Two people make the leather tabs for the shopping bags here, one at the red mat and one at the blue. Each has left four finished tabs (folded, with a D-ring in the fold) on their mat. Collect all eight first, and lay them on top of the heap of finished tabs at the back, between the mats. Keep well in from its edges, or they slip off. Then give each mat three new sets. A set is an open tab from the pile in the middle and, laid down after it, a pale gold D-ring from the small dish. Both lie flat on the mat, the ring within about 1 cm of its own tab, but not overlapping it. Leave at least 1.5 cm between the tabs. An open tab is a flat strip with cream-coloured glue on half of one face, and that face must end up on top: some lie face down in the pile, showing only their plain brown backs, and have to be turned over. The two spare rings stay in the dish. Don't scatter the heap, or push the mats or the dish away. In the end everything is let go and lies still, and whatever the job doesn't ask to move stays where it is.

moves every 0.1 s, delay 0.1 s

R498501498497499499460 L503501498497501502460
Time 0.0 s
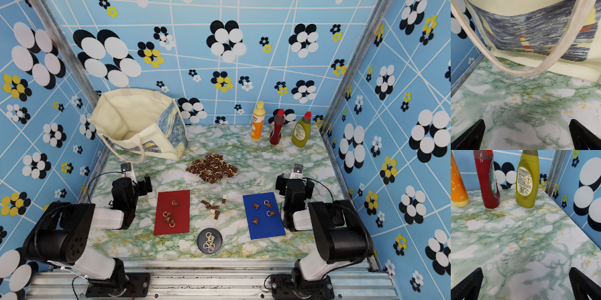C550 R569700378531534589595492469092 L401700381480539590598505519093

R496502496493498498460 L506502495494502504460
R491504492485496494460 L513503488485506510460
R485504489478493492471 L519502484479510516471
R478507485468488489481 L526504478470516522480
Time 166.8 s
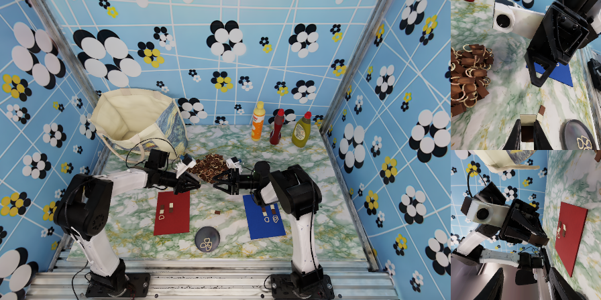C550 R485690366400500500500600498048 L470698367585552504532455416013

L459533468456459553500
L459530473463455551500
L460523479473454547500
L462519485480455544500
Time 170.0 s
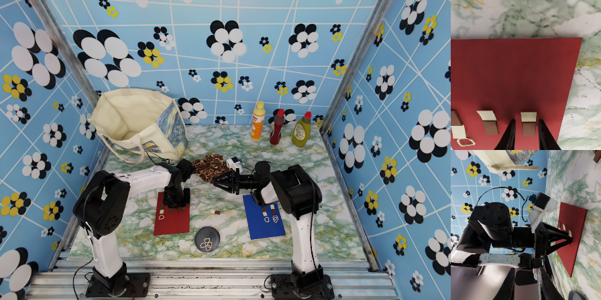C550 R486690367400500500500600497023 L449721354498600497600502508024

R524502495508499491500 L472466505
R515503489515497483500 L450469506503500498500
R507504485522494477500 L433477506503501498500
R499514481527490468500 L438488500501503499500
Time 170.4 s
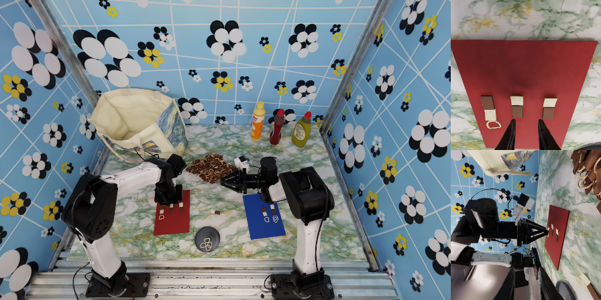C550 R492691367401510503510599506023 L439714355499600497599501511024

R497525479530489460500 L452494499501505499500
R495533471534483451500 L476494501502507499500
R494535464537476444500 L490493503503506499500
R498534464537469441500 L497492505504505499500
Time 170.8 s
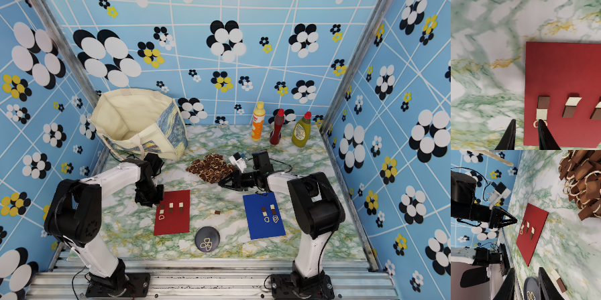C550 R490695365409541503539585535023 L424714354498600495599502511024

R504534466533466440500 L498492505504503499500
R510534470527465442500 L498492505504502499500
R513532473523464443500 L498492505504501498500
R515533477516466447500 L498493504503501499500
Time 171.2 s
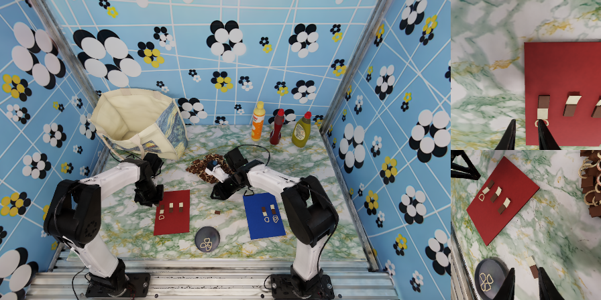C550 R484703356442582500554538575023 L424713354499600496600502508024

R517530479511468451500 L499496503
R518523483506473459500
R517517485504477465500
R516513489501484475500
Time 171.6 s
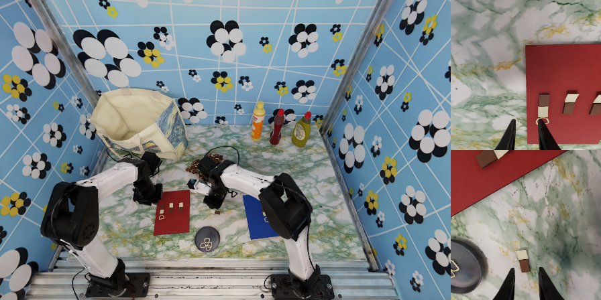C550 R483712351482598500536507593023 L423712354499600498600501507024

R515511490500489482500
R512507492499494489500
R508504494499497493500
R505502493499498495500
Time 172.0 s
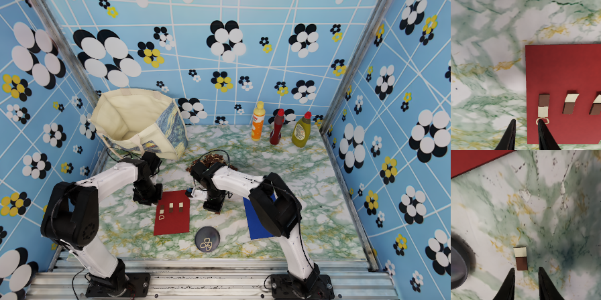C550 R486716350497600500527500596023 L423712354499600498600501507024

R504501493498498496500
R503501492498499496500
R503501492498499496500
R503501492498499496500
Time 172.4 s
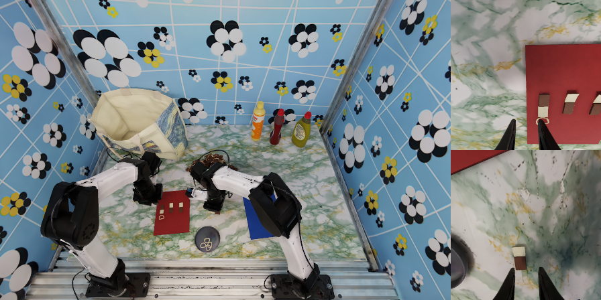C550 R486717351497600501526500597023 L423712354499600498600501507024

R502501491497499497500
R502500492498499497500
R501499495
R501499498
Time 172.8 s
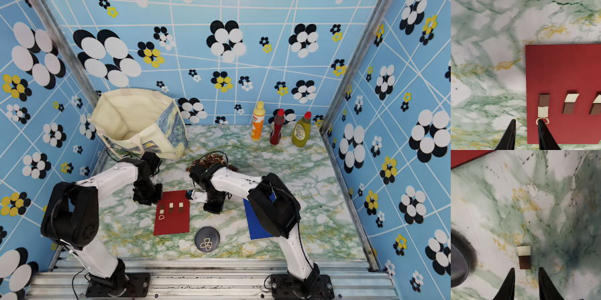C550 R487717349500600499525501597023 L423712354499600498600501507024

hold
hold
R499499501
R499499501
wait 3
R500501501500499500500
R501503502500497500500
R501507502500496501500
R502511502500495501500
